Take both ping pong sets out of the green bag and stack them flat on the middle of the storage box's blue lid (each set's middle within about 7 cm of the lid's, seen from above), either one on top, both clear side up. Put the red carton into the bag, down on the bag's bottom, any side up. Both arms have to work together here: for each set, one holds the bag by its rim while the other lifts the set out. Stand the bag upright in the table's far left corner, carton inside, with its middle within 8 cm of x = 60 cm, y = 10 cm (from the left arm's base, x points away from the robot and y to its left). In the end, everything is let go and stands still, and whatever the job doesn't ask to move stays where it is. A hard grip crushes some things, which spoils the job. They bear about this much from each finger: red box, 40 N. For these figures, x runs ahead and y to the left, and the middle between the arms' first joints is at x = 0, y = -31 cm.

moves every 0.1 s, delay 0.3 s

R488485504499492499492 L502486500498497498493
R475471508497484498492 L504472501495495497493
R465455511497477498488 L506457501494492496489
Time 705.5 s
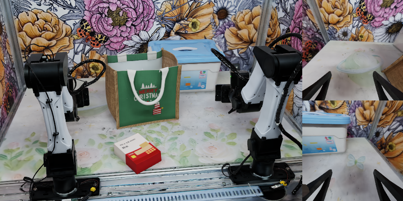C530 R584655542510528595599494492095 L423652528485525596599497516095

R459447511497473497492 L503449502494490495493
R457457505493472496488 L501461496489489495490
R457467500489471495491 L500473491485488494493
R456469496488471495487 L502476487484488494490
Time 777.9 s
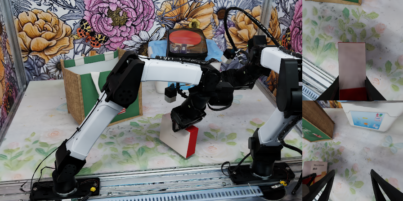C530 R567638512450570551583522551081 L524656476471589534580503560041

L478440525507522502500
L478443525507524503500
L473436529507527503500
L468425534509528501500
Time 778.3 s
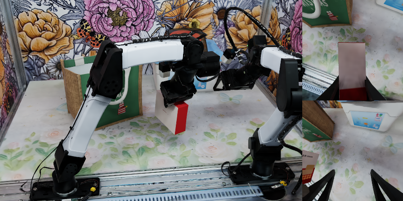C530 R567638512450570551583522551081 L518637485480589540590500544041

L466421533511529500500
L466425530511531501500
L465433529510531502500
L466438530510532502500
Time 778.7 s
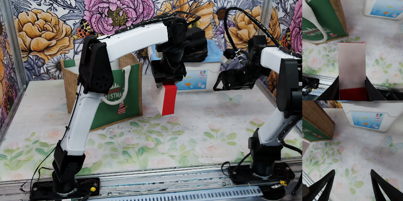C530 R567638512450570551583522551081 L511621493489588546597501523041

L465446532509532502500
L465450533509533502500
L468459531509532501500
L473466529510531501500
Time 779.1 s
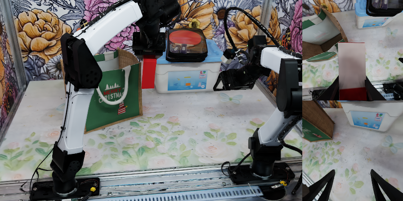C530 R567638512450570551583522551081 L498603503500585553600502497041

L482474524509528501500
L485474526511528499500
L483474530512528497500
L485481530511525498500
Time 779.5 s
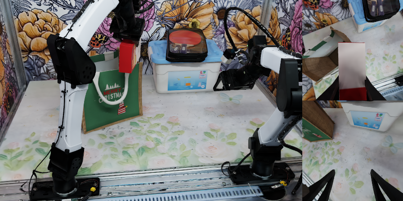C530 R567638512450570551583522551081 L483595512509585552596506474041

L485486533511526498500
L486491534511528499500
L489492530511525498500
L487498529510527499500
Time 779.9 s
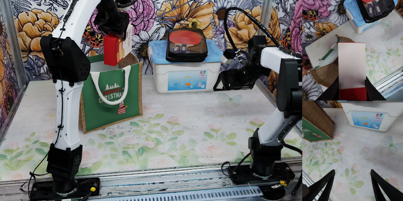C530 R567638512450570551583522551081 L473592519518584551590507456041

L488503527509530499500
L494500522509525498500
L496511520507523499500
L501518517505523499500
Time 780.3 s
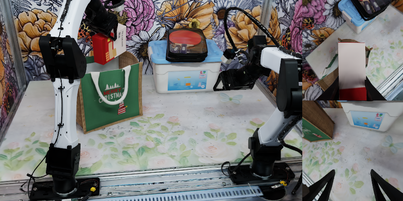C530 R567638512450570551583522551081 L465594526528584547579507440041

L503516516506520499500
L503517520507517499500
L504524522507515501500
L506520521507512500500
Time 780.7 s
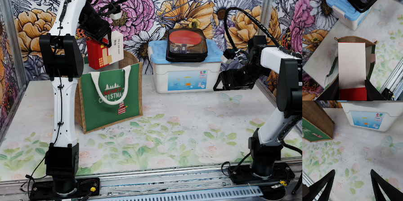C530 R567638512450570551583522551081 L461603529535586537566505425041

L507522519508510501500
L508522518510508502500
L508516516510507501500
L506512515513505501500
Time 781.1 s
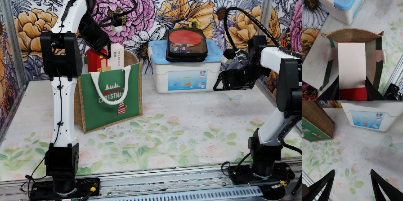C530 R567638512450570551583522551081 L460614530536589527557502418041

L507510516515504501500
L506506514514503501500
L505510516513503500500
L504514517513503499500
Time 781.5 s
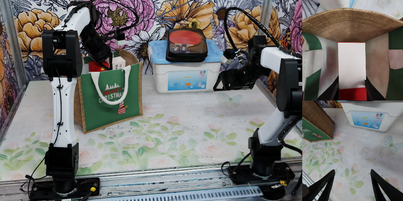C530 R567638512450570551583522551081 L461628531534592521553500415041

L503509514512503498500
L502511513512503498500
L501512514513503497500
L502507512512503497500
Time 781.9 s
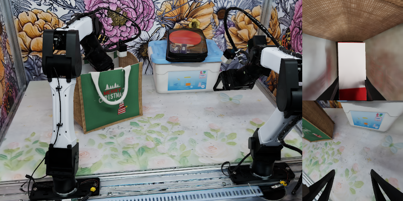C530 R567638512450570551583522551081 L461639530532593519552500414041

L500509511511504496500
L498507513512504496500
L497508511511504495500
L498505510510504495500
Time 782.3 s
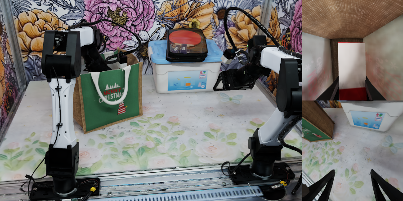C530 R567638512450570551583522551081 L461648529532593518550499413041

L501501512511504494500
L503500512511503494500
L503499512510503495500
L504497512510503495500
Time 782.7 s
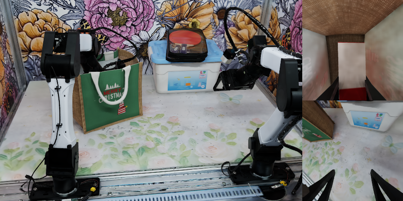C530 R567638512450570551583522551081 L459656528532593517549499413041

L504497511509502495500
L504500509508502495500
L504503506506502495500
L503505504505502496500
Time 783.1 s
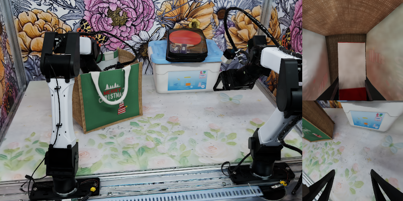C530 R567638512450570551583522551081 L459658529533592519547501412041

L503505502503502496500
L503504500502501496500
L503504499501501496500
L503504498501501496500
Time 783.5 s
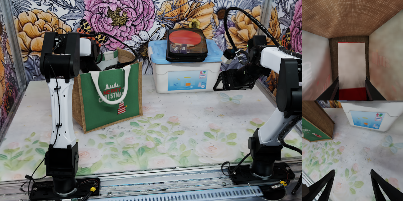C530 R567638512450570551583522551081 L459659531534591523547505412041

L503504498501501496500
L503504497500501496500
L502504496499501497500
L501503496
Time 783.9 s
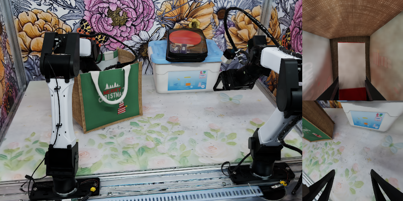C530 R567638512450570551583522551081 L459659532534591525547507412041

L500503495
L498504495
L498504495
L497504496
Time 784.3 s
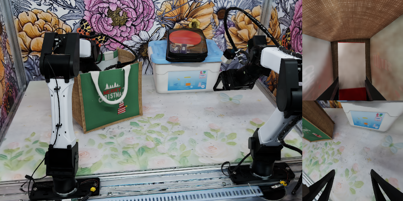C530 R567638512450570551583522551081 L460659533537589527546507412041

L497504496
L498504496
L499504496
L499503497
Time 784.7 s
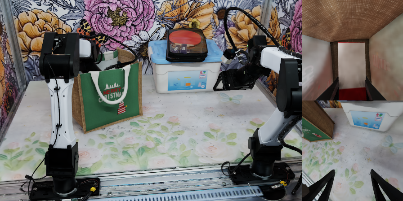C530 R567638512450570551583522551081 L460659532537589527546507411041

L499503497
L499503497
L500502498
L500502499
L500502499
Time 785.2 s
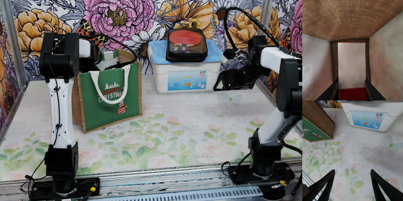C530 R567638512450570551583522551081 L460659532537589526546506411041

L499502499
hold
L500502500500500500517
L500502500500500500517
L500502500500500500510
hold
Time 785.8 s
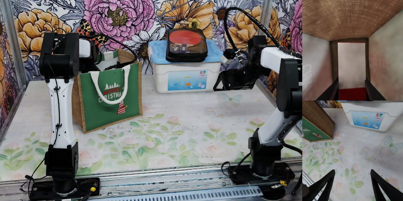C530 R567638512450570551583522551081 L460659531537589525546506411044

hold
hold
L500489500
L500477500
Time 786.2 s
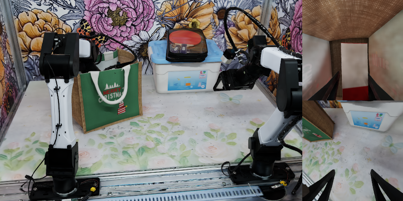C530 R567638512450570551583522551081 L460659531537589525546506411057

L499463500
L499452503502500498500
L501435510508501496495
L504419517513502493495
L507431518515502493494
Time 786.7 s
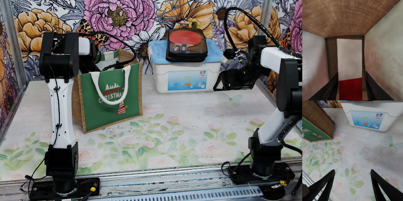C530 R567638512450570551583522551081 L459657527537591518547498412057

L509427514515503491494
L509425509515503489494
L510430512516503491494
L511426508517502488500
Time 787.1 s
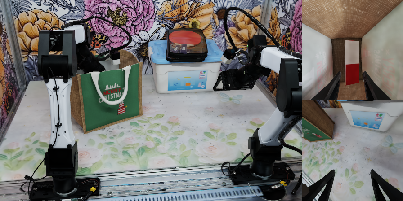C530 R567638512450570551583522551081 L457644527541590517548494413050

L513425500516503485500
L520426492517503485500
L524431487519502487500
L526442485518503490500
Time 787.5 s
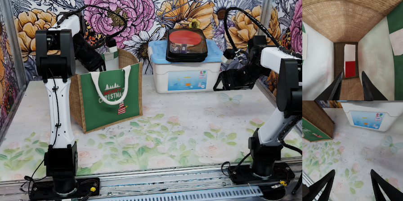C530 R567638512450570551583522551081 L457631526549585518549490413044

L525450486518502493500
L525459490518502495500
L524466493517502497500
L521465499519501498500
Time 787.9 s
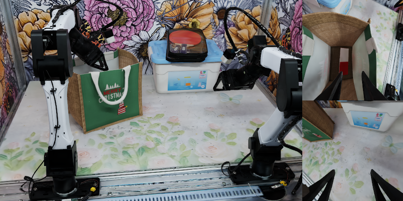C530 R567638512450570551583522551081 L459621520558579519548486414044

L518464503519501498500
L516465504519501498500
L515465504519501498500
L515465504519501498500
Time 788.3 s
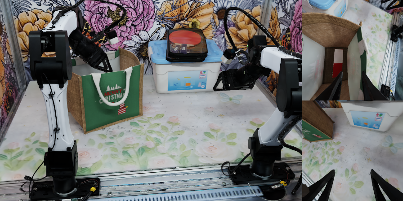C530 R567638512450570551583522551081 L464621514560578518547484413044

L515465503519501498500
L514465505519501499500
L512465507519501499500
L510464510519501499500
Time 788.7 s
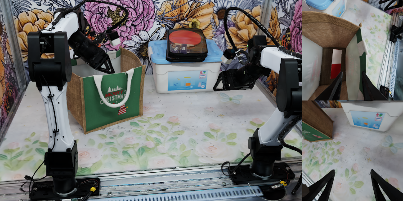C530 R567638512450570551583522551081 L466621512560578519548484414044

L509465511518501499500
L508466510518501499500
L508466510518501499500
L507468510517501499500
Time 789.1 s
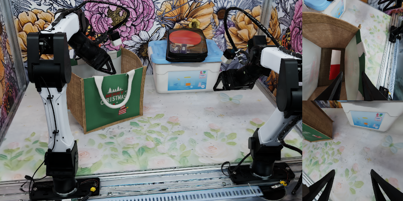C530 R567638512450570551583522551081 L467621511560577519548484414044

L504474511514501499500
L502484512510500500500
L500494509505500500500
L500500505
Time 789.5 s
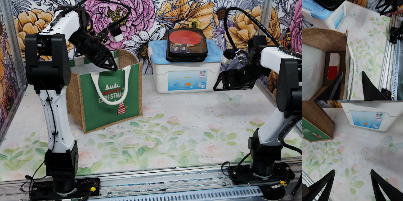C530 R567638512450570551583522551081 L469615511561575525547492412044

L500501503
L500502502
L500502501
L500502501
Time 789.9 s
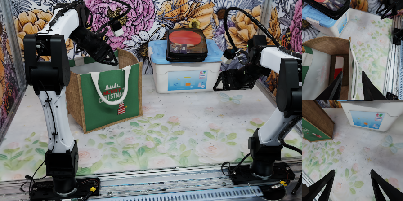C530 R567638512450570551583522551081 L469612513562573531547498412044

L500502500
L500502500
L500503500
L500503500
L499503500
L499502500
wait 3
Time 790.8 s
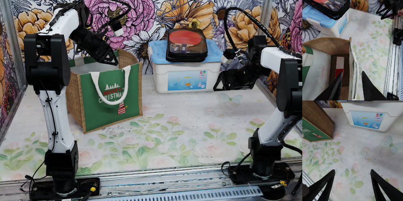C530 R567638512450570551583522551081 L469612513562573531547498412044

hold
L500509499
L501518498
L501526498500500500494
L500526498501500500494
L500519500505500500488
L501514501506500500491
L501507501506500500465
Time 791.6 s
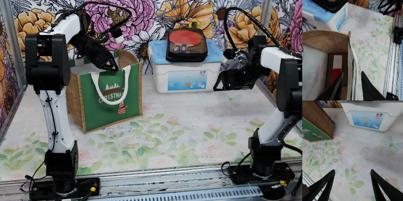C530 R567638512450570551583522551081 L469620513561574527547494412040

L501500502506500500469
L500496501505500500488
L501499500503501499495
L501499500503501499495
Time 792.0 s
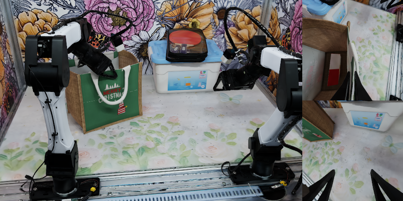C530 R567638512450570551583522551081 L469626513561574528547495412009

L501499500503501499495
L501491500
L501483501
L494477511502495499495
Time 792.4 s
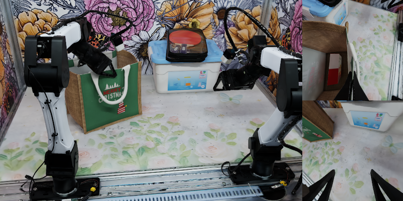C530 R567638512450570551583522551081 L469625513560574529547496412005

L487471521502490499495
L480475533503485499495
L472483540503481500495
L473490537502482500495
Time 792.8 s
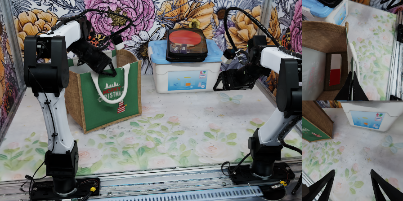C530 R567638512450570551583522551081 L469623513560574530548496412005

L472491540503481501495
L471488544504481501495
L471485545506481501495
L468485547507481501495
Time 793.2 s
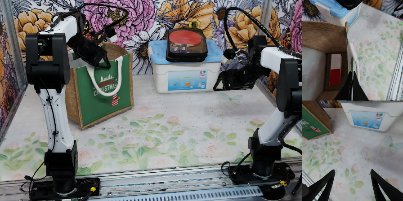C530 R567638512450570551583522551081 L462621521555575537562494422005

L467486547507480501495
L467485546506480502495
L465485547507480502495
L464485547507480502495
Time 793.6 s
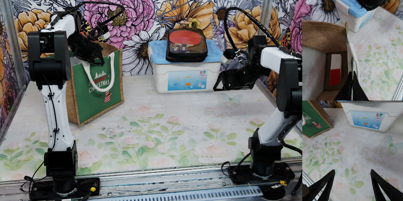C530 R567638512450570551583522551081 L455622532547576545574493434005

L463485547507480502495
L461485548507480502495
L461485547507480503495
L460484547506479503495
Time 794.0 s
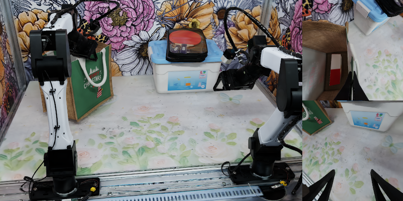C530 R567638512450570551583522551081 L447622543538576553585493448005

L469484535506484503495
L468485533506484503495
L466488531504483502495
L461488538504481503495
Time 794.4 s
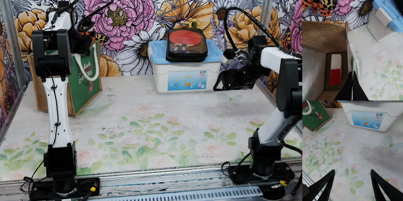C530 R567638512450570551583522551081 L437622556527576559593495464005

L466490530504485503495
L467495524503486503495
L470497519502487502495
L471495521503487503495
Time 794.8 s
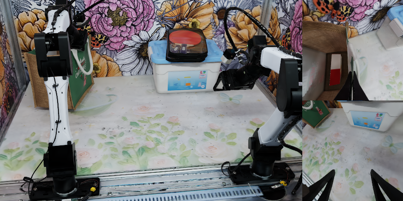C530 R567638512450570551583522551081 L430621566518575564597496477005

L474494520503488503495
L478498513502490503495
L482500509502492503495
L484502505502494503495
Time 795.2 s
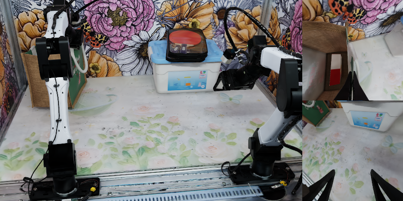C530 R567638512450570551583522551081 L424622572512575565599496487005

L485501506502495503495
L486499506504495503495
L486498505504496503495
L487501504504496503495
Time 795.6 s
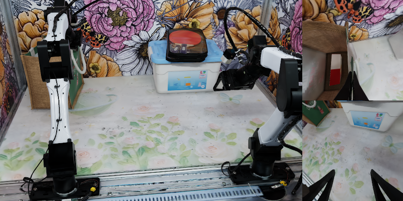C530 R567638512450570551583522551081 L422625574509576564600496491005

L487502502503496503495
L488502502502496503495
L488502503501496502495
L488503504501496502495
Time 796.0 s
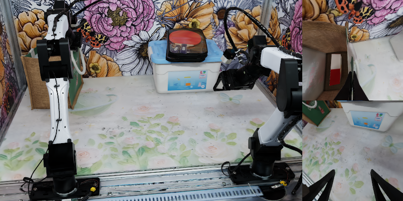C530 R567638512450570551583522551081 L422626575508575566600496492005

L488503504501496502495
L488502504501496502495
L488503504501496503495
L488503503501497503495
L490503503501497502495
L491503503
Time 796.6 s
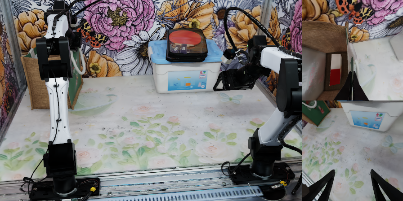C530 R567638512450570551583522551081 L421625575508574567600496492005

L491503503
L491503503
L492503503
L492503503
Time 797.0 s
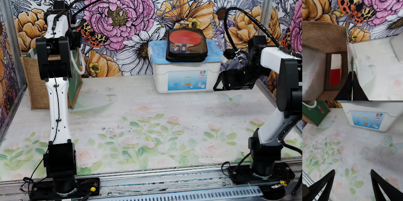C530 R567638512450570551583522551081 L421625575507574567600497494005

L492503503500499502530
L492503503500499502530
L494504502500499501522
L502504500
L507504499498502499500
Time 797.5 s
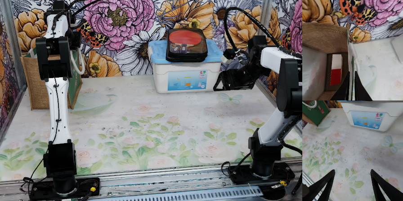C530 R567638512450570551583522551081 L419625575505573568600498495023

L507503498498502499500
L507503498
L506492492
L503481486
L502471480
L502464476
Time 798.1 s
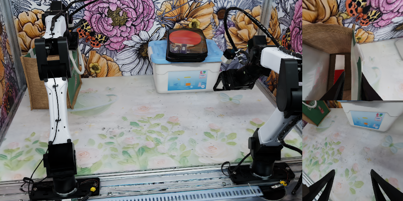C530 R567638512450570551583522551081 L417625576503573569600499497034

L503463468499501500511
L502459459499501499511
L501449448501501499521
L499440440503500499516
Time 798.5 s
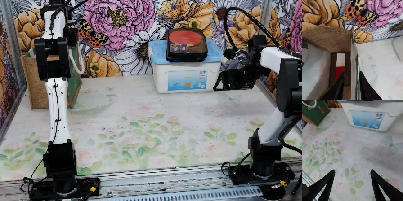C530 R567638512450570551583522551081 L417620573503574567600500496036

L500450453504500499509
L502466471504501499500
L505485486
L504498491
